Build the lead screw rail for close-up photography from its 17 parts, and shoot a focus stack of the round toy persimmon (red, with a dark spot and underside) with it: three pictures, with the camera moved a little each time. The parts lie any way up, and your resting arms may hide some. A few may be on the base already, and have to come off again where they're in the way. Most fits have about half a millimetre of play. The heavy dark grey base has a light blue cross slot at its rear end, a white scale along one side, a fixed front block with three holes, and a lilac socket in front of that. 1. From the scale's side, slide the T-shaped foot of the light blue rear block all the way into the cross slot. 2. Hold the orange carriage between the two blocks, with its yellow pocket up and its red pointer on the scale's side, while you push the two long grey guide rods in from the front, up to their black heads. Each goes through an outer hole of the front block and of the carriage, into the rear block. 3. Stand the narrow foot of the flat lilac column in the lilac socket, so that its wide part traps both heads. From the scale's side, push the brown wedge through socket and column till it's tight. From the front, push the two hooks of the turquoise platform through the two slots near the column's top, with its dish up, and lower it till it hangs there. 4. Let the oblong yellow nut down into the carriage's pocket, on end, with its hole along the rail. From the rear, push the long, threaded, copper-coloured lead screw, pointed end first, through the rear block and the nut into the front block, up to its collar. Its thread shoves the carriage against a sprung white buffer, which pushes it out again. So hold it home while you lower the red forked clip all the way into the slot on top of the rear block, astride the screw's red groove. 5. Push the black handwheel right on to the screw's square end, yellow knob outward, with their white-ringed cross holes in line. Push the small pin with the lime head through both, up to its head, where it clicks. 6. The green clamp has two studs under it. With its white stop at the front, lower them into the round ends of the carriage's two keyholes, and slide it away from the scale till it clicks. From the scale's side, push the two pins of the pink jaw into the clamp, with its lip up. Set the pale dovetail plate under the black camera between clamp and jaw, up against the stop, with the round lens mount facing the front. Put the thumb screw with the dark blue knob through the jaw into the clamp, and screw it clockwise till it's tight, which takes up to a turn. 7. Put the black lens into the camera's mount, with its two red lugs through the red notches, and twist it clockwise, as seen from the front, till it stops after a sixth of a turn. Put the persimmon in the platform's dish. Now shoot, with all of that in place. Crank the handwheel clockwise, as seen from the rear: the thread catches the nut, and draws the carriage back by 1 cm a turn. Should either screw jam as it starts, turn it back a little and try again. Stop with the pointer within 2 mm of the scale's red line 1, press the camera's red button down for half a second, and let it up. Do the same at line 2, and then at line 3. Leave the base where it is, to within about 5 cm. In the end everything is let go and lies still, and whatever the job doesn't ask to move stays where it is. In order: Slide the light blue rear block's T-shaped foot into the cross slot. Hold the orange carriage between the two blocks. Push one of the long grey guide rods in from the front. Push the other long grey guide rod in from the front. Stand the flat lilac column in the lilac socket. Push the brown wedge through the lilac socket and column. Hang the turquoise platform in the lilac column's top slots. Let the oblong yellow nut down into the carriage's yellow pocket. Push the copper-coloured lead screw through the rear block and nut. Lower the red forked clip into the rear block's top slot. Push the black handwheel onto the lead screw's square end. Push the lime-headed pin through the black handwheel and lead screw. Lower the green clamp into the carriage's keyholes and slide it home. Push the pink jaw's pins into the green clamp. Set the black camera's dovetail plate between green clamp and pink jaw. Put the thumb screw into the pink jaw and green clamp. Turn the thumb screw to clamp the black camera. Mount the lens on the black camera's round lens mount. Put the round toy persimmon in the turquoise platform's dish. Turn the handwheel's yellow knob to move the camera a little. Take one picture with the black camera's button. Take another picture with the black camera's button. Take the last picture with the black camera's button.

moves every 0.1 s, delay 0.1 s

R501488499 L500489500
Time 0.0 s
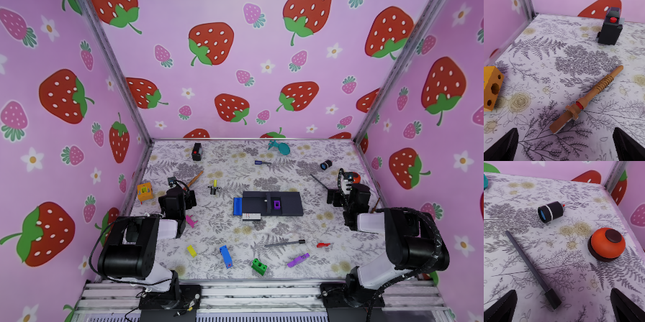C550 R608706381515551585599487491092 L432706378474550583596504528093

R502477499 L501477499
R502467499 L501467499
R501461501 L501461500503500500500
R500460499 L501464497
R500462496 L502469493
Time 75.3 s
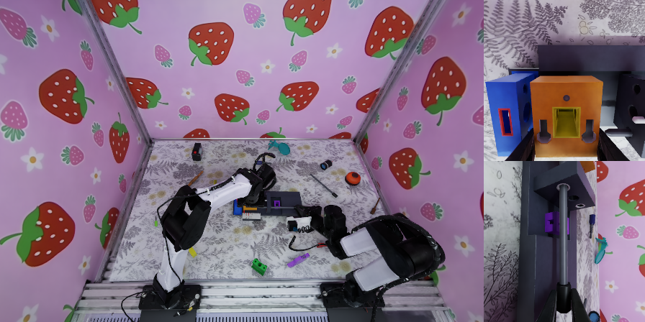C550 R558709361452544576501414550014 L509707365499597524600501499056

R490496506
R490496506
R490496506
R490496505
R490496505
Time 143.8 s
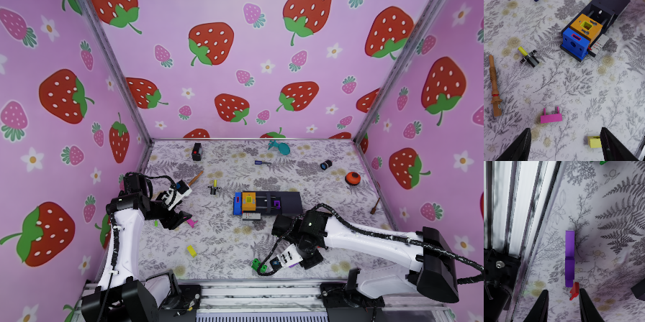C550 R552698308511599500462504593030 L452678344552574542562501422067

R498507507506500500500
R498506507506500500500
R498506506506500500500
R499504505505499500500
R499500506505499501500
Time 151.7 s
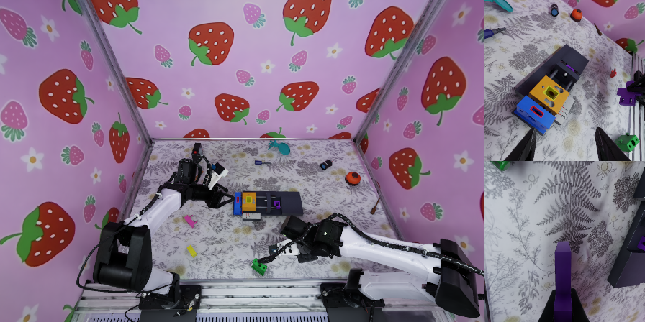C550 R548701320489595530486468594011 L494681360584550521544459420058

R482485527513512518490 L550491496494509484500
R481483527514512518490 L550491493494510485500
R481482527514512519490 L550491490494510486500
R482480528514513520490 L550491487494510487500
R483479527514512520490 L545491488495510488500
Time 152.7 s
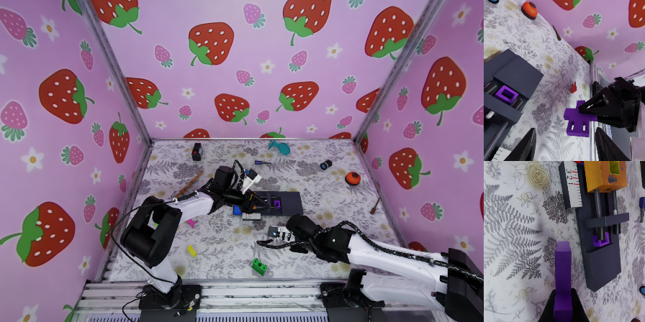C550 R543698333472577557525448582011 L524684352594534496521435426058

R486466535518518529490 L505486503506502495500
R488467529515514525490 L505488501505502496500
R489467527514514524490 L505489501505502496500
R491468526514513523490 L505489501505502496500
R492470525513513523490 L504489501505502496500
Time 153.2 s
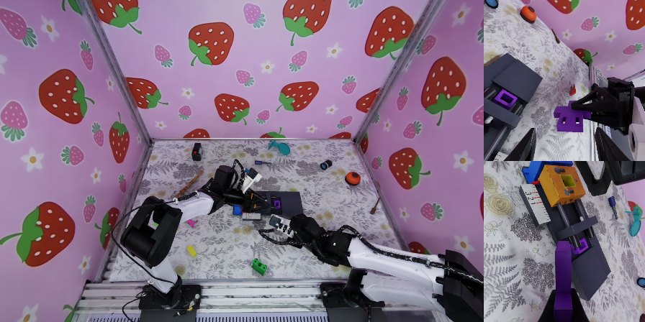C550 R541696340468564570547447570011 L524683353595532497519436425058

R493473520511510519490 L503491500504502497500
R493473519511509518490 L502493501503501498500
R494474519510510518490 L502495501
R496476520510511518490 L501496501
R497477520510511518490 L501497501
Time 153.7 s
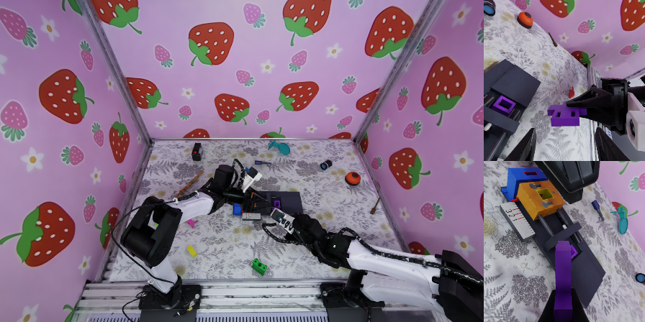C550 R541694344468556576559449562011 L525681353595530497517438424058

R496477517510508515490 L501497501
R495477514509505512490 L501498501
R493477512508504511490 L501498500
R494478510507503509490 L500498500
R495480509506503509490
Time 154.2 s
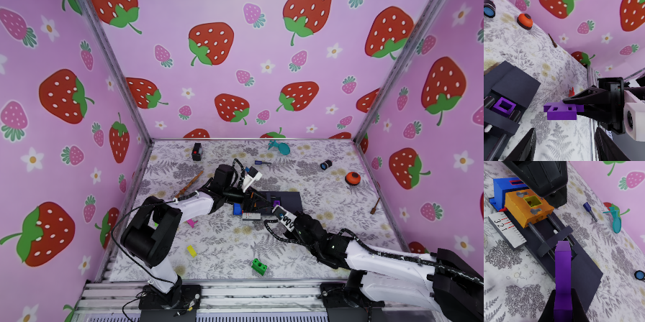C550 R541693346468552579565451558011 L525681353595530497517438423058

R495481509506503508490
R496482508505503508490
R496485507504502506490
R497489505503501504490
R497492503502500503490
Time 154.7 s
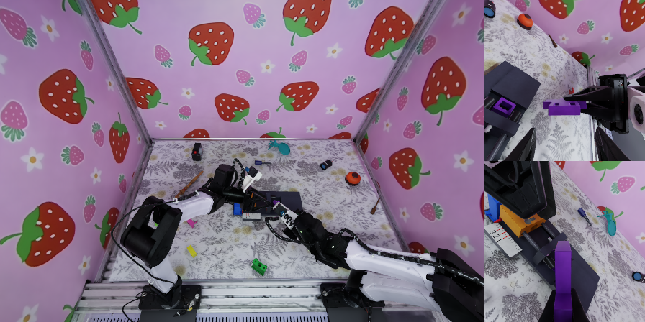C550 R541690347467547582569452554011 L525681353595530497517438423058

R498494501
R498496501
R499497500
R499497500
R499497500
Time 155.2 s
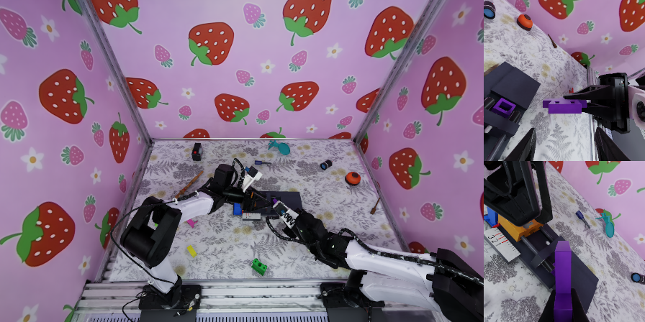C550 R541689348467545583570452554011 L525680353595530497517438423058

R499498500
hold
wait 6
L503500501
L506499502
L508499502
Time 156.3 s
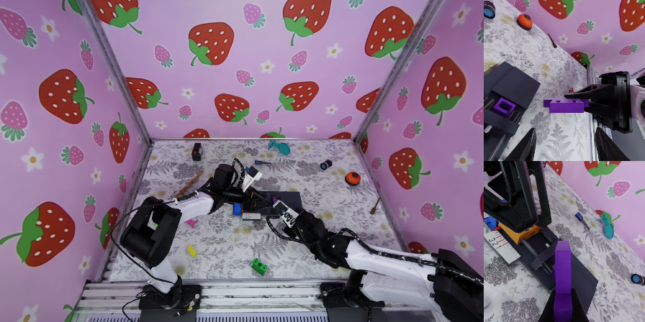C550 R540689348466545583570453554011 L525680353595530497516439423057

L510501502
L510504502499498502500
L508506503498498502500
L508509504497498502500
L508510504497498502500
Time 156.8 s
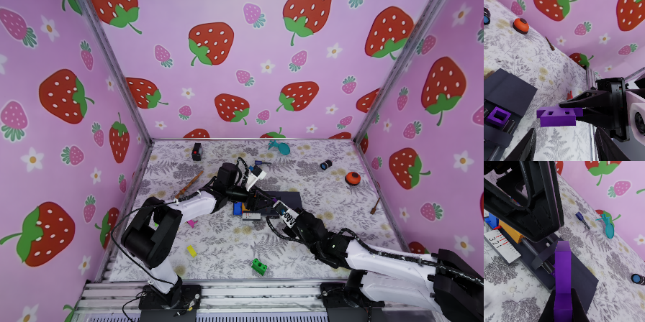C550 R540689348466545583570453554011 L528678353596529497516441421057

L508512503496498502500
L509514503496498502500
L510515504496498501500
L509513505497498501500
L510512505497498501500
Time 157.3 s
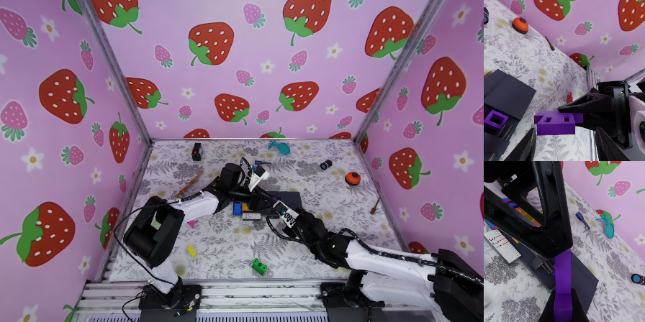C550 R540689348466545583570453554011 L531679352595530497516440421057

L510511505498498501500
L510511504498498501500
L510513503497498501500
L511514503496499501500
R499498501 L510515502496499501500
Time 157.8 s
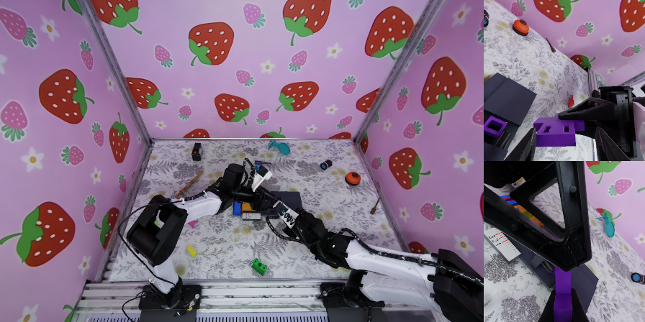C550 R541690348467546582569452554011 L534679353595530498517442421057

R498497501 L508516500496499501500
R498497501 L504517499495499502500
R498497501 L502517499495499502500
R499497501 L501518500494499503500
R499497501 L501518499494499503500
